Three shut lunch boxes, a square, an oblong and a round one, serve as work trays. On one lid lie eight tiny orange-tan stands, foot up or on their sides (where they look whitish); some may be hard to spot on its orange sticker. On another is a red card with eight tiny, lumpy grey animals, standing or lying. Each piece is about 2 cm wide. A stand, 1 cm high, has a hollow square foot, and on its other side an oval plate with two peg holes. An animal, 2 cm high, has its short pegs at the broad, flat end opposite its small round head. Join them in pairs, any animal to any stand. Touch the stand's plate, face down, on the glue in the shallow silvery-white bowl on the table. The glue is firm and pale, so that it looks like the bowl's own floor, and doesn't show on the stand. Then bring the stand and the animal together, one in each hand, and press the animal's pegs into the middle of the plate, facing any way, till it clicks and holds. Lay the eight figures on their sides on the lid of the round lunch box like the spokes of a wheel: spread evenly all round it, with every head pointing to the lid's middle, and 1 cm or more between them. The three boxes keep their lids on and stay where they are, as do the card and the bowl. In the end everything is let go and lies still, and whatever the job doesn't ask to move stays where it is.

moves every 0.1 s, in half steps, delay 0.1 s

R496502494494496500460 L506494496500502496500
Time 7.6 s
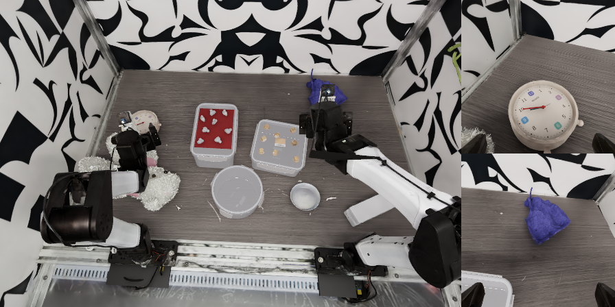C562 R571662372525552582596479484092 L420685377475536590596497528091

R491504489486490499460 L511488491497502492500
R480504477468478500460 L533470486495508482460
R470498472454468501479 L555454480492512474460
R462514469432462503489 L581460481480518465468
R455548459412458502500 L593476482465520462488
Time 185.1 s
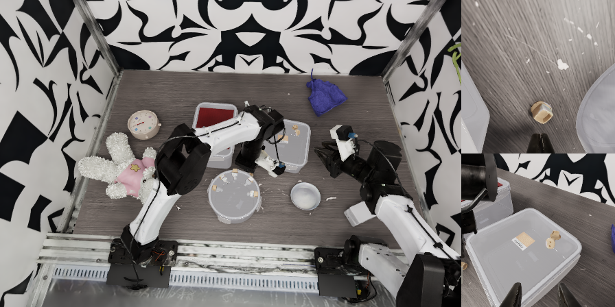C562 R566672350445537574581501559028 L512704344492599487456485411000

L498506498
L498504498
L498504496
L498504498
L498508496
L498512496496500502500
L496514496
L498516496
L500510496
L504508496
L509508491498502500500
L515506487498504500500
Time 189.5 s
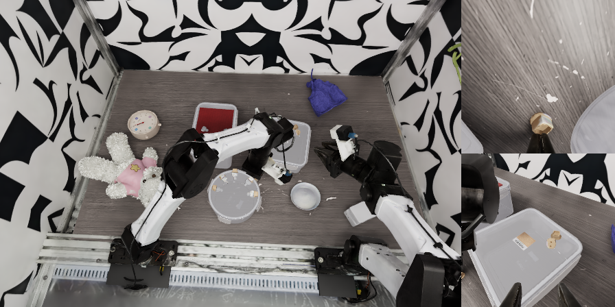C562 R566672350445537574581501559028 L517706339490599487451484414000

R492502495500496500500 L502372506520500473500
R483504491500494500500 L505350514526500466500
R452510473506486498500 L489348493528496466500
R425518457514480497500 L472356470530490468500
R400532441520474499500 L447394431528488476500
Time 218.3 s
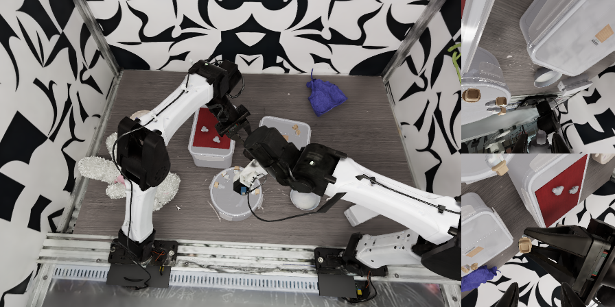C562 R515651340474566570424441527033 L513666350555576466580464549020

R493498490500496504500 L495502508
R491494493500496504500 L497502508
R491494493500496504500 L498500504
R494496496
R496496498
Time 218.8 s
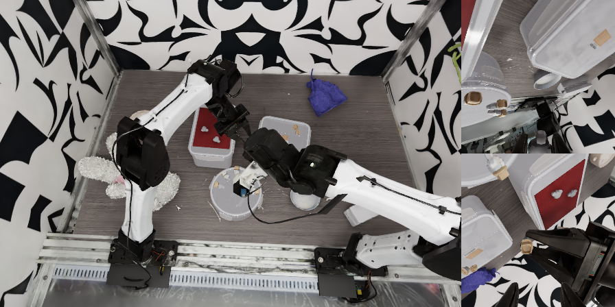C562 R514651339473566570424441526033 L513666351555577467579464549020

hold
hold
hold
R506502498496500502500 L492500503498496500490
R512504493492502505500 L484502505496494500490
R537522518476516508500 L460502505494488502490
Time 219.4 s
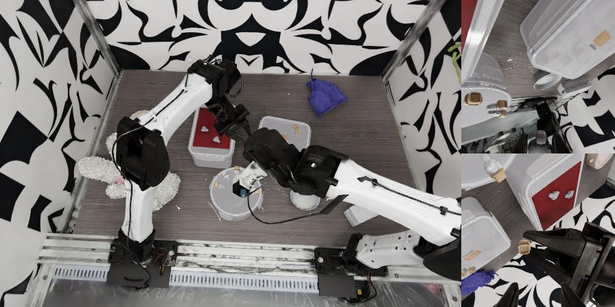C562 R514650338471566569425440526033 L512667352555577468579464549020

R559538546461532511500 L440500500492484505490
R586556580445550512500 L443492494492486503490
R591564596437560516500 L457476491498490500490
R591572598431564523500 L479472487
R593576594430566529500 L489478483
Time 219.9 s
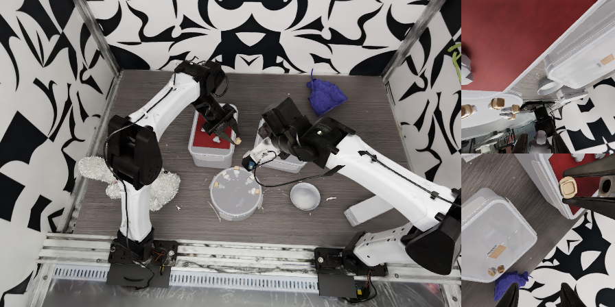C562 R528656353482579559441443558033 L504669354556577469576468557020

R590574590430566535500 L493484482
R588572590430568539500 L493486482
R586570588433568545500 L495486486
R584572587435568548500 L497488490
R582584581439564550500 L500494494
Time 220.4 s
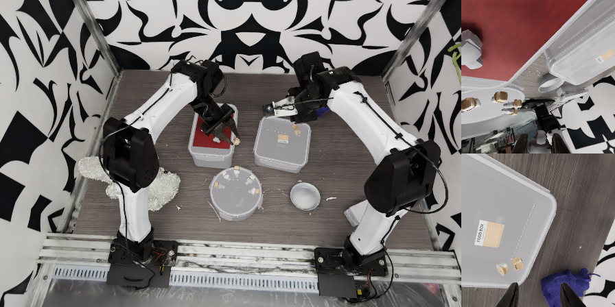C562 R549668379485592535488463592033 L503667353556577470575468557020

R577596579443560548500
R556618552446544538500
R536632530450532527500
R512608497459518517500
R493574482469508512500
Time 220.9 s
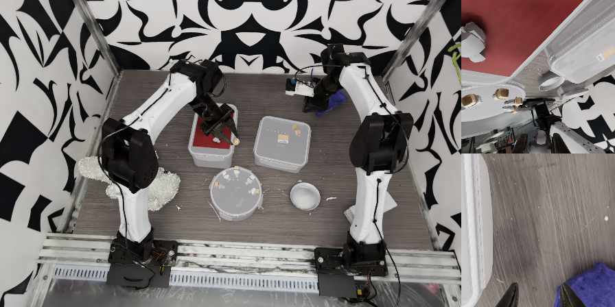C562 R565688397473595518525489596033 L503666352556577470575468557020

R491534479479504509500
R493514484486504507500
R495514486486504507500
R497518484486504505500
R497520484486502505500
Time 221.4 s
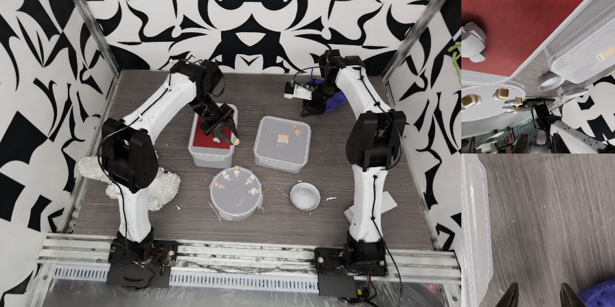C562 R565692397471595514527494596033 L503666352556577470575468557020

R497520482486502505500
R499518484488502505500
R501514488490502503500
R502506494
hold
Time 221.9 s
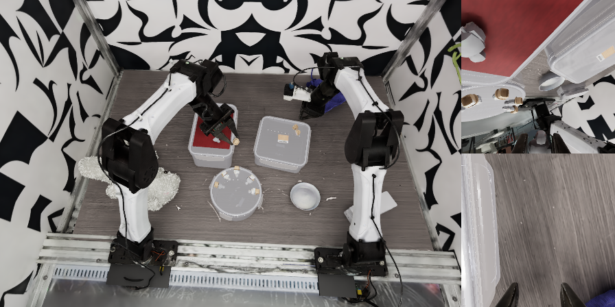C562 R564694395469595509528500596033 L503666352556577469575468557020

hold
hold
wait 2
R498498498 L498494502504498502490
R494498494500498500500 L496488502508496503490
R491498489 L497500482511490521490
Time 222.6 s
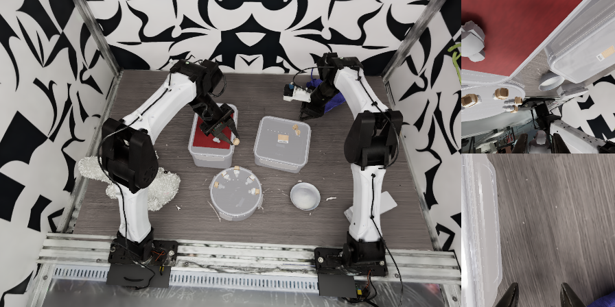C562 R564695395469595508528502596033 L503666352556577469575468558020

R489498483498496500500 L497512462515486539490
R485496479 L509528423524486557490
R481486481500494500500 L517540401531486568490
R479480483502494500500 L520550386543488569490
R481472485504494500500 L521550392552486565490
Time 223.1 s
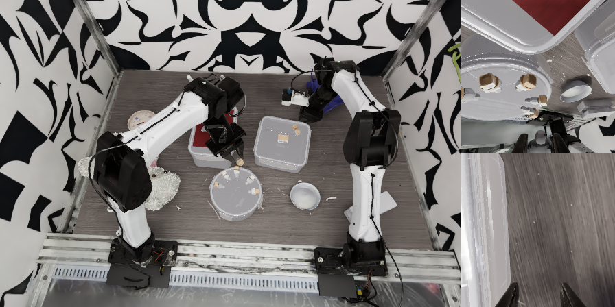C562 R563698392469595503527506596033 L506671334533591475582486556020

R483472483504494500500 L516548409553490549490
R483472481504494500500 L515540425552494535490
R485472485504496500500 L510534463540494523490
R485472489504496500500 L506528494529494516490
R489472493506496500500 L503520518521492511490
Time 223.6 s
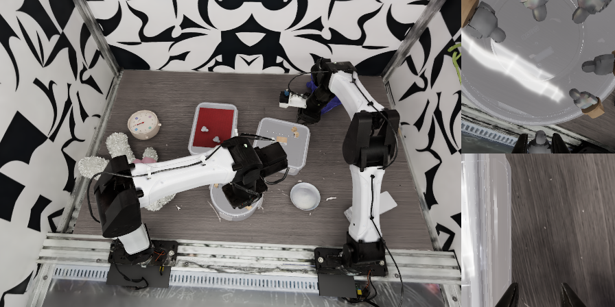C562 R561698389469595501525507596033 L510680308506600494588498548020

R491472493 L500522524515492509490
R498470498506498500500 L499524522511496509490
R502466504508500499500 L499526518509498511490
R502452506512502499500 L497524516509498511490
R505438508514504499500 L497522516509498509490
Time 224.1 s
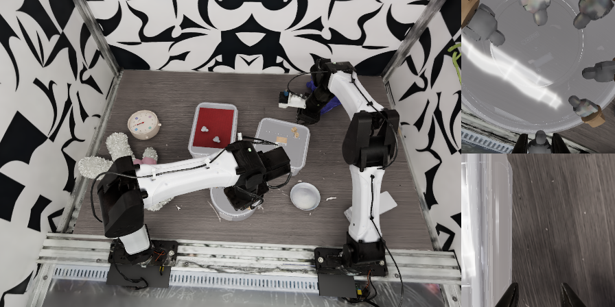C562 R560698389469595501525507597033 L510682309503600497586499551020

R506412502514522495494 L499518516509498507490
R510392495511538491494 L499516514509500507490
R505402478501566482500 L499516514509500507490
R497426460488586475500 L499514514509500507490
R486462443478598469500 L499512514508500505490
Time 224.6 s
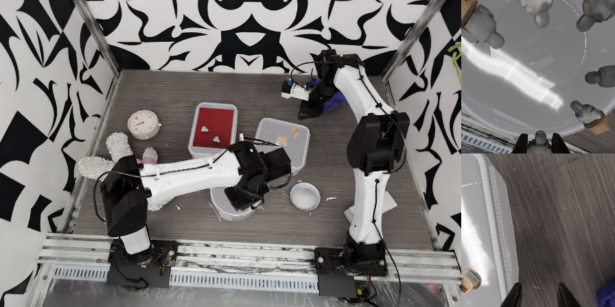C562 R560686389473596509544504590027 L510683310502600497586500551020

R483488433474604466500 L499512514508500505490
R488496437480592467500 L499510512506500506490
R492488446490578471500 L499506508504500504490
R502476466499554478500 L500504504
R509470481505534484500
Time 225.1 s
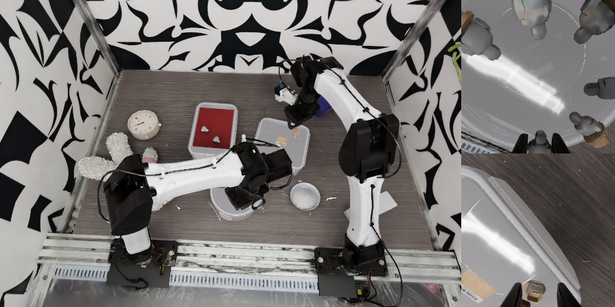C562 R553687378493600501582506557027 L509685311499600500586501551020

R514472493507520489500
R514474497509510491500
R512474497510504493500
R510474497510502493500
R508474499510500493500
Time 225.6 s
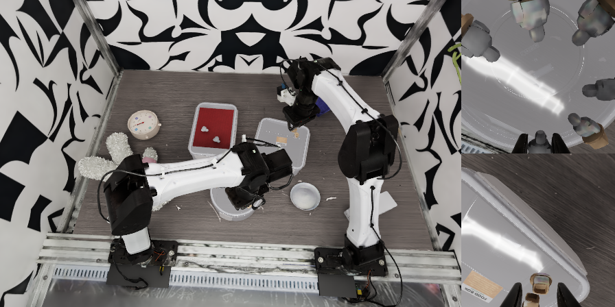C562 R554686376496600500588503547027 L510685311498600501586501551020

R506476502510500495500
R502486502506500498500
R502498504
R500506504
R500506502
